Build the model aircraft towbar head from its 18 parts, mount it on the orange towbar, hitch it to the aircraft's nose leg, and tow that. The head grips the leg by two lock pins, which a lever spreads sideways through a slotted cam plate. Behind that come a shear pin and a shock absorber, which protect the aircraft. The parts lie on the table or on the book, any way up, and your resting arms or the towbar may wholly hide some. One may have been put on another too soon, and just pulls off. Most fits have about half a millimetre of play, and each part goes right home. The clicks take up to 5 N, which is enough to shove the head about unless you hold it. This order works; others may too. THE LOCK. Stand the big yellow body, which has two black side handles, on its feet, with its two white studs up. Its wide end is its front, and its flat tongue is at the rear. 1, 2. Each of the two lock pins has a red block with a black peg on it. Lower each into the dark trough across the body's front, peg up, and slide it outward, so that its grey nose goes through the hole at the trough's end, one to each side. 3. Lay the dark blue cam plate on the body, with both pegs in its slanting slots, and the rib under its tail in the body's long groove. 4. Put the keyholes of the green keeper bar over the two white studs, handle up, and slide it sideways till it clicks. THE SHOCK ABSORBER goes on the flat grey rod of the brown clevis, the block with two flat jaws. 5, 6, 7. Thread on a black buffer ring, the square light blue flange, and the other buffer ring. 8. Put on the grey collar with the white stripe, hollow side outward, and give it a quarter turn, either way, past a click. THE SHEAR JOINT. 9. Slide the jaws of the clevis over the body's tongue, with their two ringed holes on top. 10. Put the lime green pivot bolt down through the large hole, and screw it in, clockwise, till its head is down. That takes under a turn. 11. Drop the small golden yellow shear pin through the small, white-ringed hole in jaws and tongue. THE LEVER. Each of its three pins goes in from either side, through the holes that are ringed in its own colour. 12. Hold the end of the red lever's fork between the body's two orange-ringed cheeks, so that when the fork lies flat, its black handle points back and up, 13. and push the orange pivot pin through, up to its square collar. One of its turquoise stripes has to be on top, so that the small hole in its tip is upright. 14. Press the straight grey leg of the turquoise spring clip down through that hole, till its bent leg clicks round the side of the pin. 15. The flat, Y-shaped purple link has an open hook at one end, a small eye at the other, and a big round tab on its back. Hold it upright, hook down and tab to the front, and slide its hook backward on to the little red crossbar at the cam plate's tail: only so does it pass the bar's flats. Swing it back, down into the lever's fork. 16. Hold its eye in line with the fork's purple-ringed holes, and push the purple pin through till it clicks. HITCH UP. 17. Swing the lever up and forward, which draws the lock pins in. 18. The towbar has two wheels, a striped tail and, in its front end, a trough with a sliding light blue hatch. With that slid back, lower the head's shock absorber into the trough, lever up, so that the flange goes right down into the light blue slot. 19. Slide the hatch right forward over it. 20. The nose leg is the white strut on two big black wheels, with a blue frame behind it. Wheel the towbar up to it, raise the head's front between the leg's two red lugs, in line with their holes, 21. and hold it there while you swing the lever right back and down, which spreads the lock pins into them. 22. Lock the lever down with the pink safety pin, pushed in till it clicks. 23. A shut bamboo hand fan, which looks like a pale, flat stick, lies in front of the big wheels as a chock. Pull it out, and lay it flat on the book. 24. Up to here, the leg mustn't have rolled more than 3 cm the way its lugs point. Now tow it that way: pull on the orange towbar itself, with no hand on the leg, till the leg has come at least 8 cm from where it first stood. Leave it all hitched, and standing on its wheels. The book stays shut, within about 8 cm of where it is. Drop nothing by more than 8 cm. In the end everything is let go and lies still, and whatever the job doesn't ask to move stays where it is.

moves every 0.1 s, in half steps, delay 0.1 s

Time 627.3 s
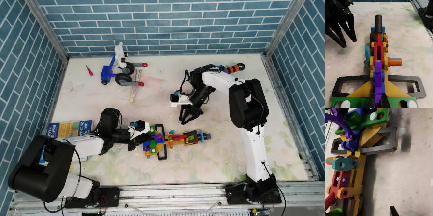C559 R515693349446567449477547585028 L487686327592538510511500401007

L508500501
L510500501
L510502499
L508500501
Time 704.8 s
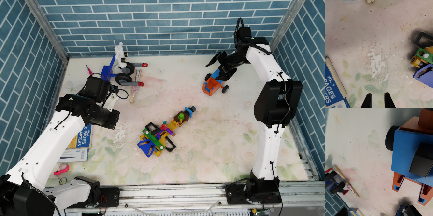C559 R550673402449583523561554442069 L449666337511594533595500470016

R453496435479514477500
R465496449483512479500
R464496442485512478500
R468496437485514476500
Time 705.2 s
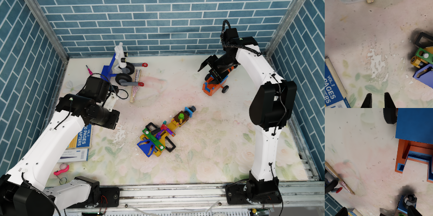C559 R541674394455588515565544437069 L449666337511594533595500470016

R464494428484514471500
R476488444489514476500
R474490438489514474500
R481492433490516472500
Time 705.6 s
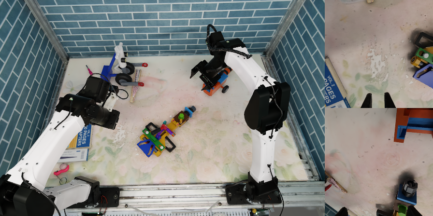C559 R532674385465593509567532433069 L449666337511594533595500470016

R479492420489516466500
R489490438492514473500
R489488432494512471500
R496490427497514467500
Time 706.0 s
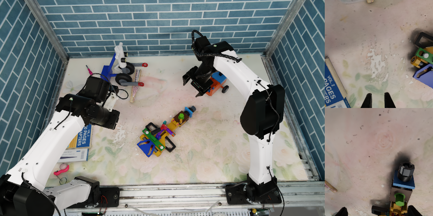C559 R525674375475597505570521431069 L449666337511594533595500470016

R496488417497516461500
R499486433500514468500
R500490431503514466500
R506496428505516462500
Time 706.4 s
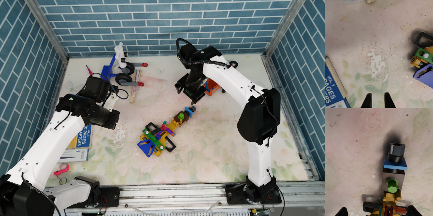C559 R519673365485599504571513431069 L449666337511594533595500470016

R505500420508516457500
R510494441509514465500
R508516459510512471500
R513532480512514473500
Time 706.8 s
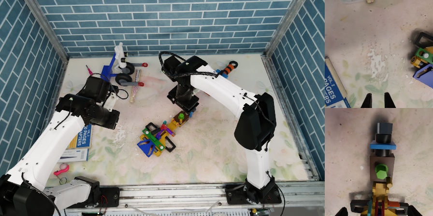C559 R515676354500600504572503430069 L449666337511594533595500470016

R514544490514514474500
R505540495515510478500
R502534498515508482500
R509536505510508485500
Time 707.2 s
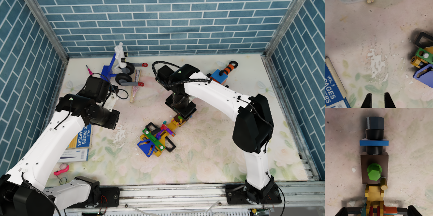C559 R514680351506600508570501429069 L449666337511594533595500470016

R514538512508508485500
R516540512506508487500
R517540510506506487500
R517536508506506487500
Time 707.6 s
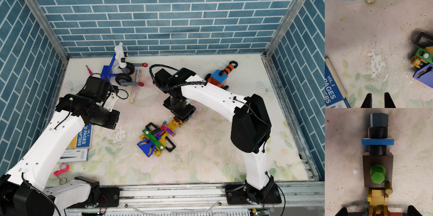C559 R513683353506599509570502428069 L449666337511594533595500470016

R517534508506506487500
R515534508506506487500
R518534504504506486500
R518528503504506486500
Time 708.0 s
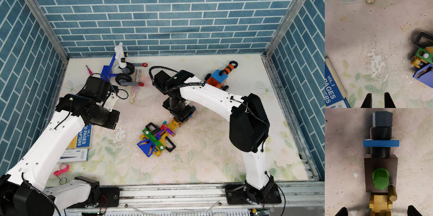C559 R512686353507599509570502428069 L449666337511594533595500470016

R520522503504506486500
R520518501504506486500
R522516501504506486500
R522516501504506486500
R522516499504506486500
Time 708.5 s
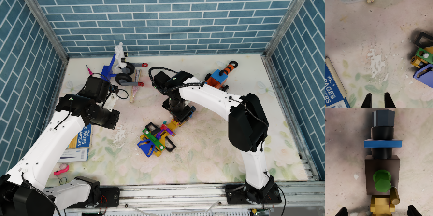C559 R513687354507599510569502428069 L449666337511594533595500470016

R518514499504504488500
R512510500501502492500
R506504501
hold
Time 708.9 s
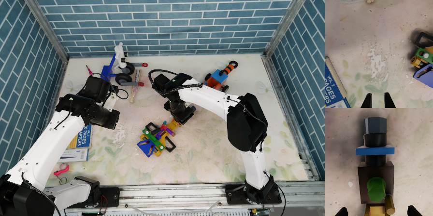C559 R515689354512599511568499427069 L449666337511594533595500470016

hold
hold
hold
R502516502
R503532505
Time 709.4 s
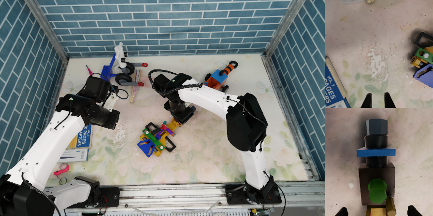C559 R515690354512599511568500427069 L449666337511594533595500470016

R507542505
R505538507
R501532508
R499526510
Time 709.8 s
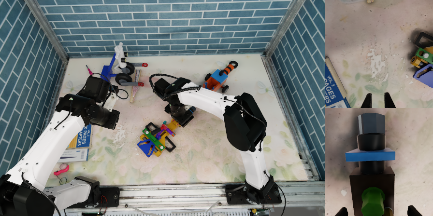C559 R515695353513599511568499427069 L449666337511594533595500470016

R499522510
R501516508
R503516508
R505518507
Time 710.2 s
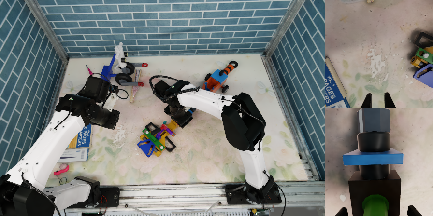C559 R515698354512599512568500427069 L449666337511594533595500470016

R505520507
R505520507
R505514507
R505510507
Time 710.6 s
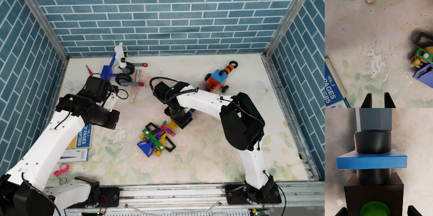C559 R515700354513599511568500427069 L449666337511594533595500470016

R505506507
R507504505
R507504505
R507504505
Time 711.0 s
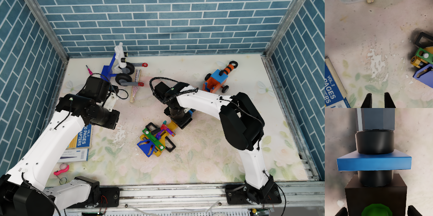C559 R515700354512599512568500427069 L449666337511594533595500470016

R506504503
R502504500
hold
hold
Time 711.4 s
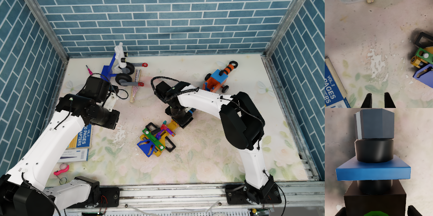C559 R516700355512599511568500427069 L449666337511594533595500470016

hold
R498500498500502500465
R498500498500502500465
R498500498500502500481
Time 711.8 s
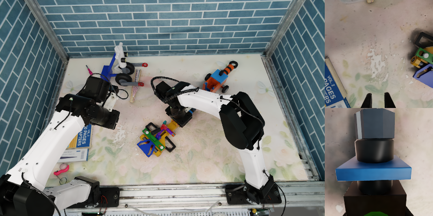C559 R516700355512599511569500427048 L449666337511594533595500470016

R498500498500502500488
R498500498500502500487
R498500498500502500487
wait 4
R503476505
R507452511
R521424535502500498490
R534396561506496499490
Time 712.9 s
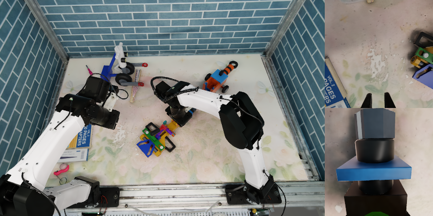C559 R517699355515598509567497426048 L449666337511594533595500470016

R547394579510496501490
R555406582510492499490
R557428569506490497490
R556440560505486495490
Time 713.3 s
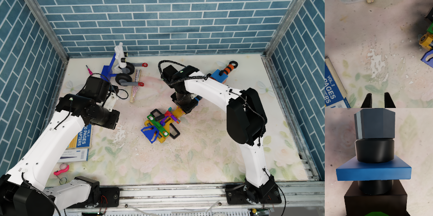C559 R525689368516598513564500424048 L449666337511594533595500470016

R554444560505486497490
R556444562506486497490
R554444562508486499490
R549446553508486499490
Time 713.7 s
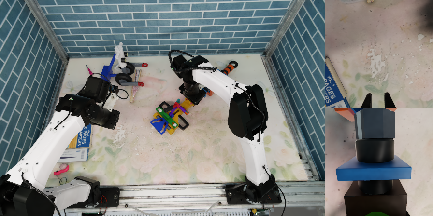C559 R534686377518597513565498424048 L449666337511594533595500470016

R540450544508486499490
R529452536506488499490
R520456529508488501490
R513464524508490501490
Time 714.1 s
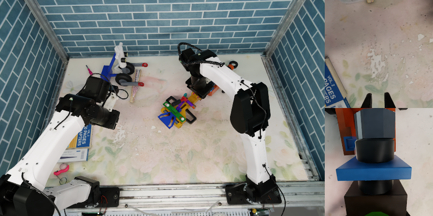C559 R540685382520597514566497425048 L449666337511594533595500470016

R510470518508490503490
R506476517508490503490
R506482517508492503490
R506486515508492503490
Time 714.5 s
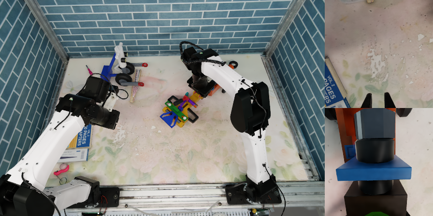C559 R542686382521597514567496426048 L449666337511594533595500470016

R506488517508492503490
R504486513508492503490
R504480513508494503490
R504476513505494505490
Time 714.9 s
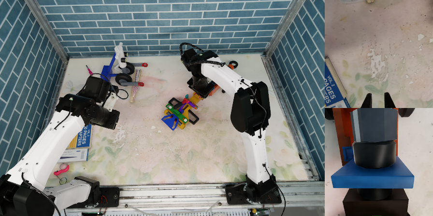C559 R542687383522596515568496427048 L449666337511594533595500470016

R502474512505494505490
R501474510505494505490
R501474510505494505490
R501474510505494505490
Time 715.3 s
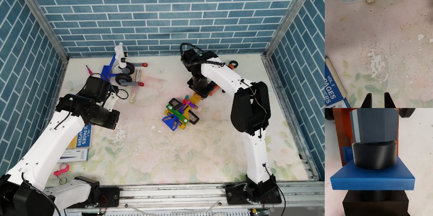C559 R543687383522596515569495427048 L449666337511594533595500470016

R499474510505496507490
R497474510505498507490
R495474507507500505490
R493476505507500505490
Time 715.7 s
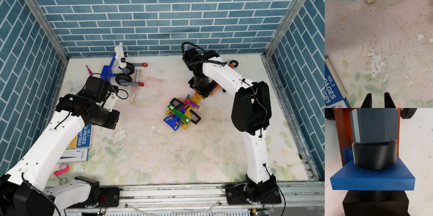C559 R543687384521597514569496428048 L449666337511594533595500470016

R492478503506500503490
R494480501
R494486501
R496492499
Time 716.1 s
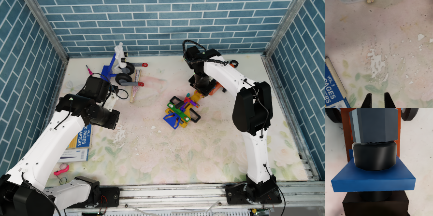C559 R543685385519597517569499428048 L449666337511594533595500470016

R496498497
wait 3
R504500503498500502490
R505502505495500505490
R505504507493500507490
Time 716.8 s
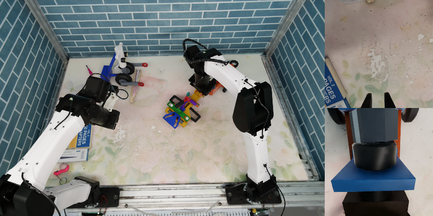C559 R543684385518597518569500428048 L449666337511594533595500470016

R503510505491498509490
R508516501487498508490
R508526499485498508490
R506530497485498504490
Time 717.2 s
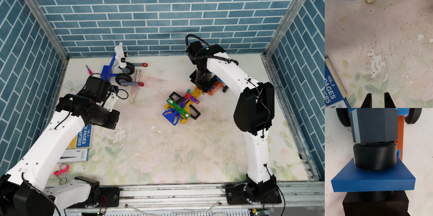C559 R543680386513598517569503428048 L449666337511594533595500470016

R503536496486498502490
R501540494488496500490
R501542496488498500490
R501544496488498498490
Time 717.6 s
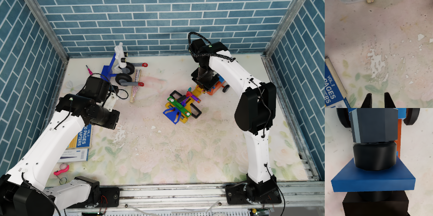C559 R543679386512598516570504428048 L449666337511594533595500470016

R501544496488498498490
R503540496488498498490
R503530496492500499490
R502512498
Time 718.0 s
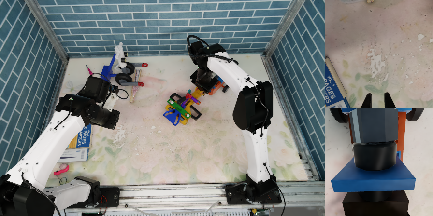C559 R543685386512599511570499429048 L449666337511594533595500470016

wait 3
R498500498
R497504495500498500490
R497504495
R496506497
R496502497
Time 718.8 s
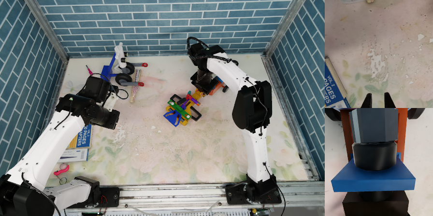C559 R544686386513599511570499429048 L449666337511594533595500470016

R496502499
R498504500
R502504500
R502504500
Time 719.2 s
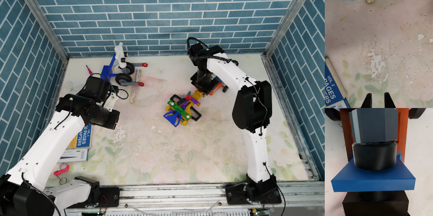C559 R543686386512599511570499429048 L449666337511594533595500470016

R502504500
R502508500
R502514500
R502514500
R502512500
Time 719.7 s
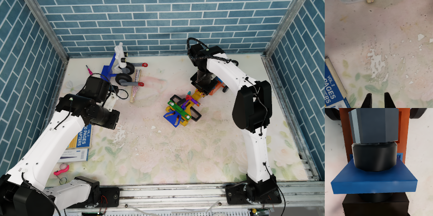C559 R544687386513599511570499429048 L449666337511594533595500470016

R502508500
hold
hold
hold
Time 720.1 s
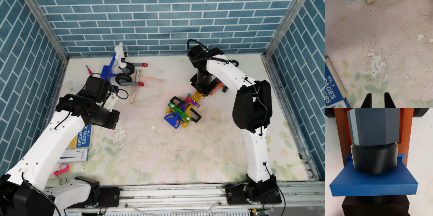C559 R544689386512599511571499429048 L449666337511594533595500470016

R500496500
R502494500
R502508502500500502490
R502520502
R502520502
R501522504498500502490
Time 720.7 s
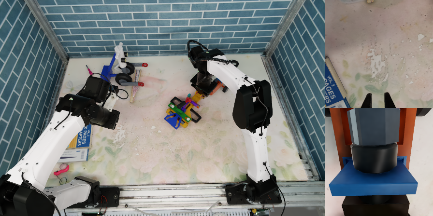C559 R544691386512599510571499429048 L449666337511594533595500470016

R499518506
R499522504
R501528504498502502490
R501532504
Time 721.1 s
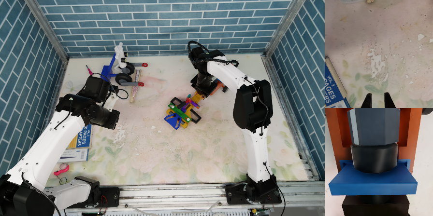C559 R544692386510599510571500429048 L449666337511594533595500470016

R501534504496500501490
R501532504
R502530502
R502530502
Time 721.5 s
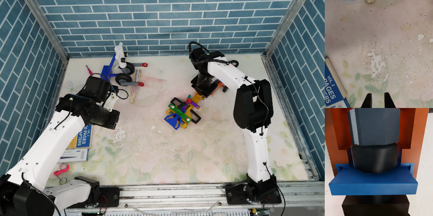C559 R544693386509599510571501429048 L449666337511594533595500470016

R500528502
R500526502
R500526502
R500526502
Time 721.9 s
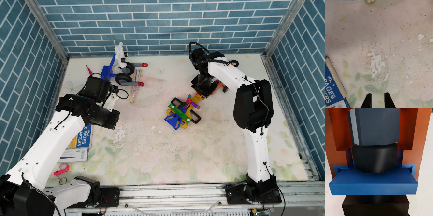C559 R544695386509599510571500429048 L449666337511594533595500470016

R500522502
R500510502
R498506500
R498504500
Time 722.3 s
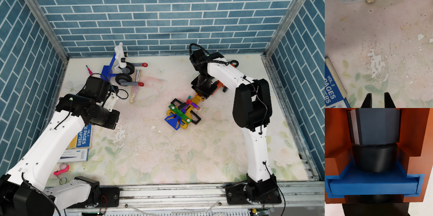C559 R544696386509599508570500429048 L449666337511594533595500470016

R498504500
R498504500
R500504502
R502504502
R502504502
R502502500
R502502500
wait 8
R502502500500502498514
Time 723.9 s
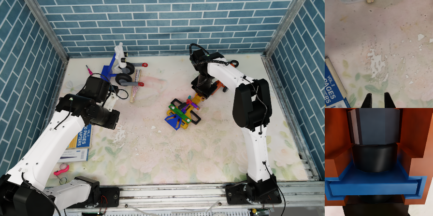C559 R545696387508599508570500429049 L449666337511594533595500470016

R502502500500502498511
R502500500500500500508
hold
R499498494
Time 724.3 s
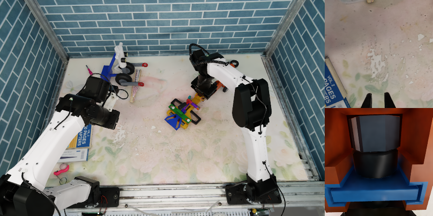C559 R545697387510599509570500428058 L449666337511594533595500470016

R499498494
R499498494
R499498494
R497480494
R495462491
R493444495
R492434497
R495428495
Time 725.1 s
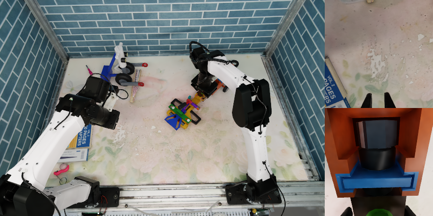C559 R544690388509599510570501428058 L449666337511594533595500470016

R495426489
R505430495497488504500
R515440496495476505500
R522462501495462505500
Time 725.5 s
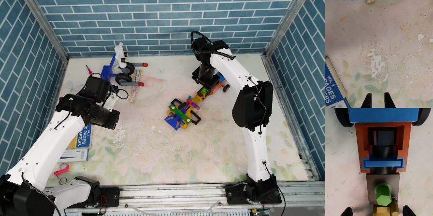C559 R544680389507599512573503431058 L449666337511594533595500470016

R525474510497454508500
R532482519501448508500
R529480524505446509500
R522480527511442510500
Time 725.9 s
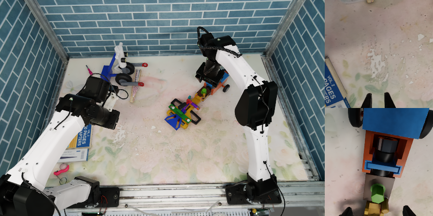C559 R549679391502599510587503451058 L449666337511594533595500470016

R518478533514440512500
R517478535519440511500
R519472535523440511500
R521468535525442510500
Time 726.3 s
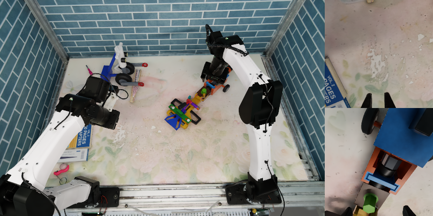C559 R553680394496599512596507472058 L449666337511594533595500470016

R521460537527442510500
R521456539531442508500
R521456537531442508500
R520458533531442506500
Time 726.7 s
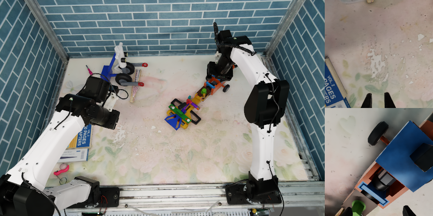C559 R557680397490598517599510498058 L449666337511594533595500470016

R517456535533444507500
R518456533534446505500
R518454533534448503500
R520452533536448503500
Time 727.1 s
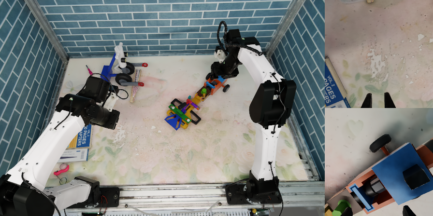C559 R561679401484596522597510523058 L449666337511594533595500470016

R522452533536448501500
R524450532538448499500
R522450531538448499500
R513452526534460501500
